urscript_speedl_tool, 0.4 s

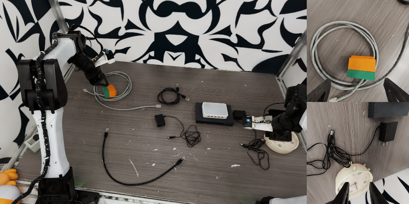R 425 620 388, 11 92 38, 13 -39 91, 34. L -230 617 657, 41 89 21, 47 -1 -88, 85. Camera 723, 0 77 64, 100 0 0

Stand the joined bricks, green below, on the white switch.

speedl(in_tool([0.000, 0.000, 0.000, 0.00, 0.00, 0.00]), a=5) # right
rq_move(159) # right
speedl(in_tool([-0.034, -0.026, 0.062, -0.16, 0.14, -0.06]), a=5) # left
rq_move(2) # left
